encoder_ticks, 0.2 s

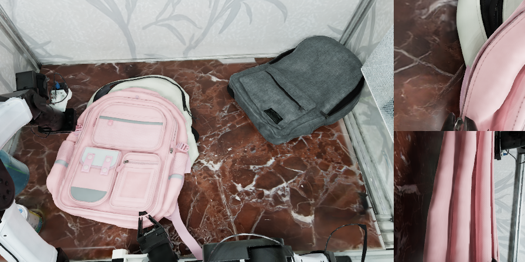R joints 91 128 47 66 64 -76, 142 115 65, 89 43 -13, 11 7 99, 42. L joints 10 113 81 -40 7 9, 429 359 64, 31 -8 -95, -2 -100 7, 8. Camera -7 -26 789, 48 0 -87, -4 -100 -2
3086,3508,2580,2795,2773,1179,42,2164,3336,2966,1595,2132,2153,8

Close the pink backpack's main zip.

3086,3508,2580,2795,2773,1179,1,2158,3290,2904,1609,2113,2099,4
